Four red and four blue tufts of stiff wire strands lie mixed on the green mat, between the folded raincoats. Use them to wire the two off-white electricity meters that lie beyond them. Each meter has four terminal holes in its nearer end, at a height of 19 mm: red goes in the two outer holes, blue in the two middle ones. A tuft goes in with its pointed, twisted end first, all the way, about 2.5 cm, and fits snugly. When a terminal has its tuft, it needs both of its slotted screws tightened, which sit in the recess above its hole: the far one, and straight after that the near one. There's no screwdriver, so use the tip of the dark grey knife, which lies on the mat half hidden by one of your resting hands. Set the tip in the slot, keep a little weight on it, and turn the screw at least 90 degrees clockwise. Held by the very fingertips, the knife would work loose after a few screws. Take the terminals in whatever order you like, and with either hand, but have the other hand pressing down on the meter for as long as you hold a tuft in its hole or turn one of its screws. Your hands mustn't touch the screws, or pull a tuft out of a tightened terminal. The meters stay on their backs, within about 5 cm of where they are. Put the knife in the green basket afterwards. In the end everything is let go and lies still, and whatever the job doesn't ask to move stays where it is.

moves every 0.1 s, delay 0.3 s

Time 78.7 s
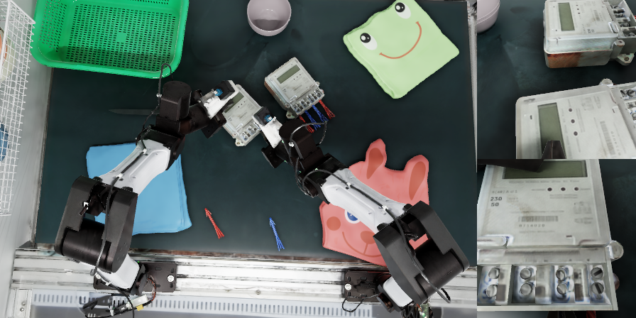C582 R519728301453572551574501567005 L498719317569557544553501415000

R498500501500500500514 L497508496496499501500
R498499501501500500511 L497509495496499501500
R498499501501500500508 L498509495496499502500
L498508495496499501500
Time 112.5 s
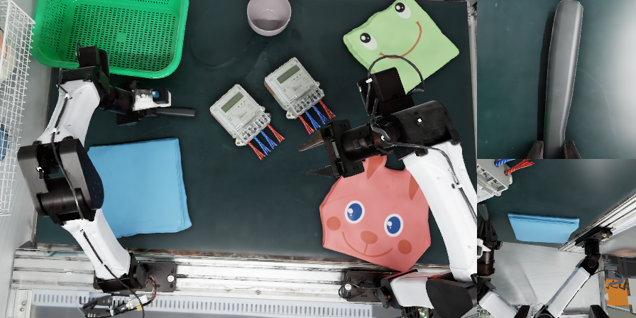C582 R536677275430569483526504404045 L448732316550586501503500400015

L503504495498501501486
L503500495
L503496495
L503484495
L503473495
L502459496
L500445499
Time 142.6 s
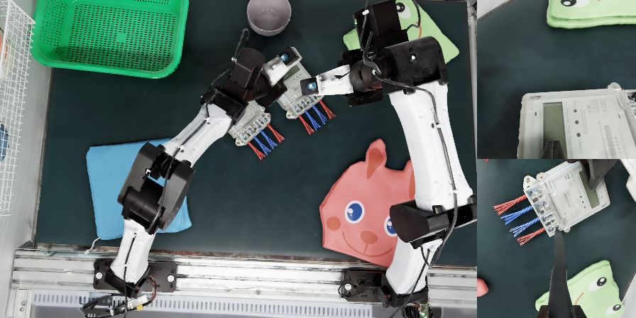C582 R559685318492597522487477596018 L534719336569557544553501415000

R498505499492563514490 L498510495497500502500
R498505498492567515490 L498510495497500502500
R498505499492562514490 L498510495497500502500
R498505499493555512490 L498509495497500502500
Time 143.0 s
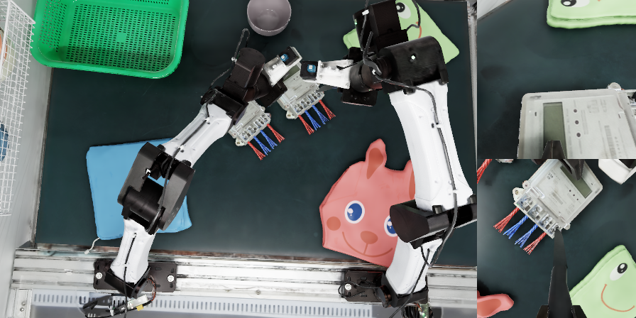C582 R559685318492597521529482594018 L534719336569557544553501415000

R498505499495537508490 L498510495497500502500
R498505499496522505490 L498510495497500502500
R498505500498511502490 L498510495497500502500
R498505500498506501490 L498510495497500502500
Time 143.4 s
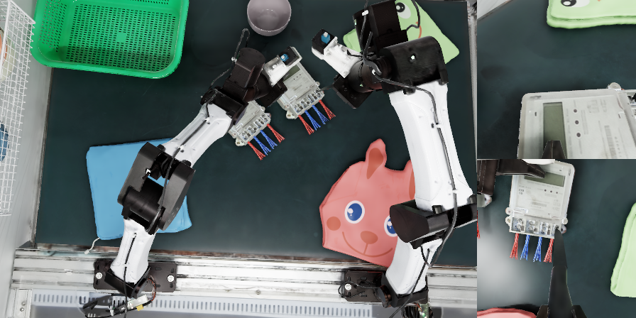C582 R559685317492598520575493566018 L534719336569557544553501415000

R498505500498503500490 L498510495497500502500
R498505500 L498510495497500502500
R498505500 L498510495497500502500
R498505500 L498510495497500502500
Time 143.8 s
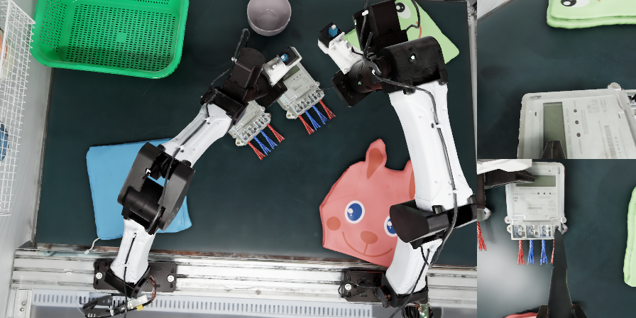C582 R559685317491598520580495559018 L534719336569557544553501415000

R498505500 L498510495497500502500
R498505500 L498510495497500502500
R498505500 L498510495497500502500
R498505500 L498510495497500502500
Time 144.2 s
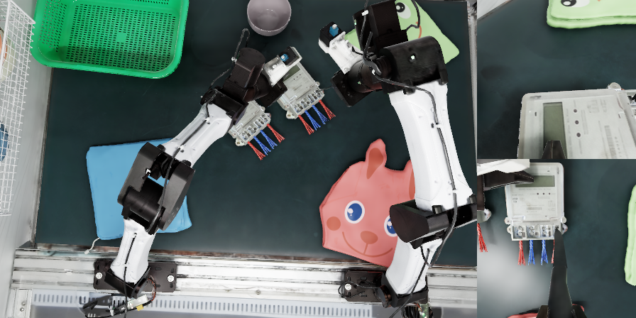C582 R559685317491598520581495558018 L534719336569557544553501415000

R498505500 L498510495497500502500
R498505500498512502490 L498510495497500502500
R499505500496524505490 L498510495497500502500
R499505499495542509490 L498510495497500502500
R499505499493554512490 L498510495497500502500
R498505499492563514490 L498510495497500502500
R498505499492568515490 L498510495497500502500
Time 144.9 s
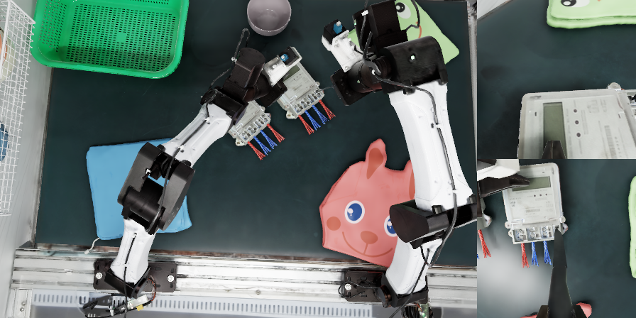C582 R559685317491598520590499543018 L534719336569557544553501415000

R498505499493562513490 L498510495497500502500
R498505499493555512490 L498510495497500502500
R499505499495537508490 L498510495497500502500
R499505499497522504490 L498510495497500502500
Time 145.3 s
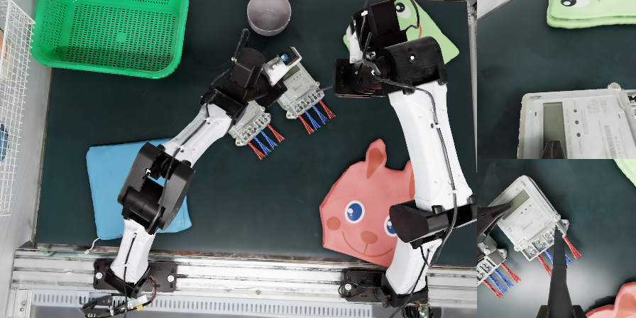C582 R559685317490598520596514476018 L534719336569557544553501415000

R499505499498511501490 L498510495497500502500
R500505499498505500490 L498509495497500502500
R500505499 L498510495497500502500
R500505499 L498510495497500502500
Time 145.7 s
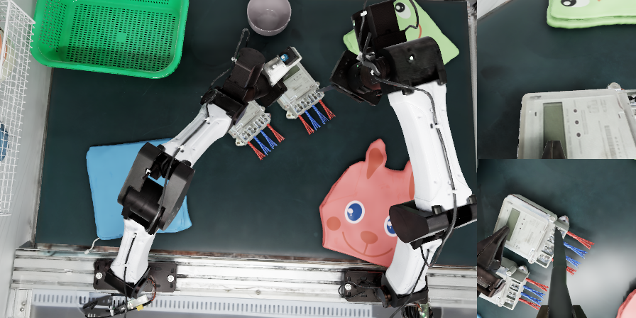C582 R559685317490597520587519454018 L534719336569557544553501415000

R500505499 L498510495497500502500
R500505499 L498510495497501502500
R500505499 L498510495497501502500
R500505499 L498510495497500502500
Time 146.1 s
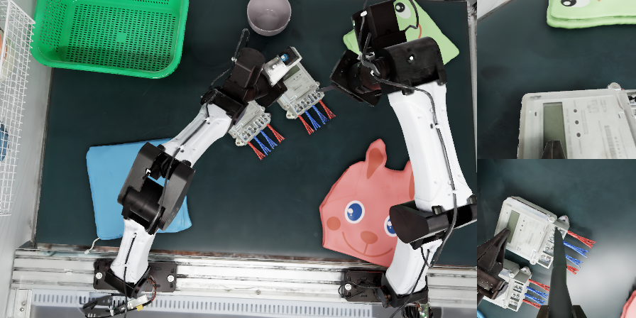C582 R559685317490597520586519452018 L534719336569557544553501415000

R500505499 L498510495497500502500
R500505499 L498510495497500502500
R500505499 L498510495497500502500
R501505499497512502490 L498510495497500502500
R502505500496524504490 L498510495497500502500
R502505500495542508490 L498510495497500502500
R503505500493555511490 L498510495497500502500
R502505500492564513490 L498510495497501502500
R502505500492569514490 L498510495497500502500
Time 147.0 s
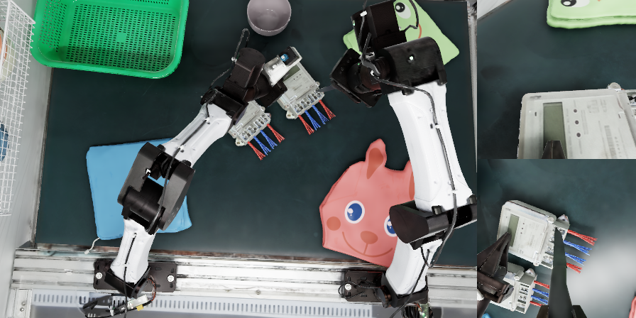C582 R559685317489597520570522432018 L534719336569557544553501415000

R502504500493563513490 L498510495497500502500
R502505500493555511490 L498510495497500502500
R503505500495537507490 L498510495497500502500
R503505499496522503490 L498510495497500502500
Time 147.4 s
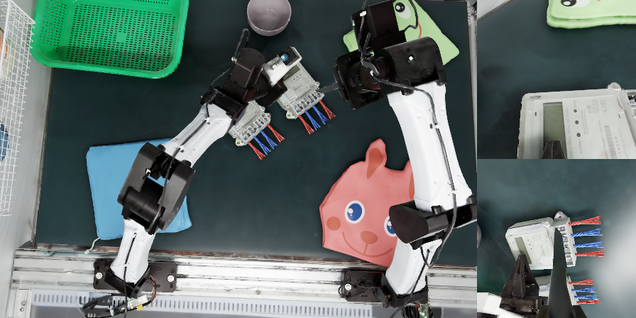C582 R558685317488597521515522404018 L534719336569557544553501415000

R503505499497511501490 L498510495497500502500
R503505499498506500490 L498510495497501502500
R503505499498503499490 L498510495497500502500
R503505499 L498510495497500502500
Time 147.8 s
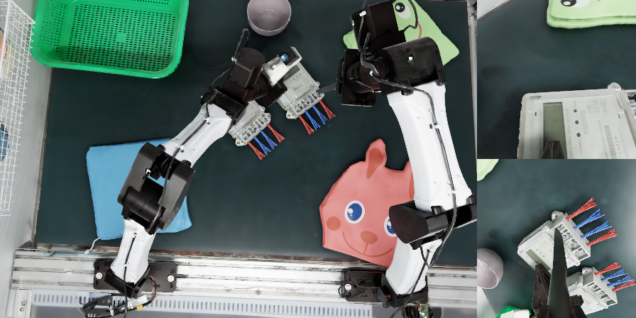C582 R558685317488597521491520403018 L534719336569557544553501415000

R503505499 L498510495497500502500
R503505499 L498510495497501502500
R503505499 L498510495497500502500
R503505499 L498510495497500502500
